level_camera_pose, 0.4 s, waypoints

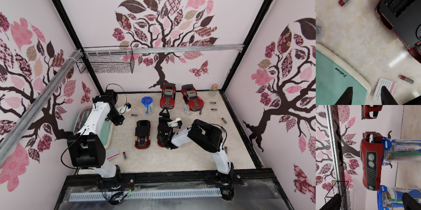R 33 687 523, 15 -2 99, 0 100 2, 80. L -268 679 452, 0 98 18, 72 12 -68, 40. Camera 860, -2 76 65, 100 3 0
R508672381515498599500600502080 L433670363500598518572512432040

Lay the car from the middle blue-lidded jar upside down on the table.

R513671402515498599500600503080 L433670363500598518572513432039
